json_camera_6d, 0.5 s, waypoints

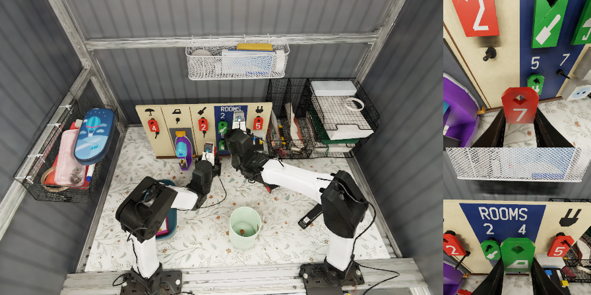R 59 -73 848, 0 -64 77, 100 -2 -2, 35. L -40 28 947, 14 -64 76, 99 12 -8, 36. Camera 900, -2 -61 -79
{"right": {"position": [0.059, -0.073, 0.848], "rotation": [-0.025, -0.765, -0.643, 1.000, -0.017, -0.019], "gripper": 0.035}, "left": {"position": [-0.040, 0.028, 0.947], "rotation": [0.043, -0.758, -0.651, 0.989, 0.124, -0.078], "gripper": 0.036}}

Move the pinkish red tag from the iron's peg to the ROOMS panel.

{"right": {"position": [0.078, -0.094, 0.833], "rotation": [-0.007, -0.755, -0.656, 1.000, 0.003, -0.014], "gripper": 0.000}, "left": {"position": [0.066, 0.033, 0.974], "rotation": [0.024, -0.741, -0.671, 0.984, 0.137, -0.115], "gripper": 0.000}}
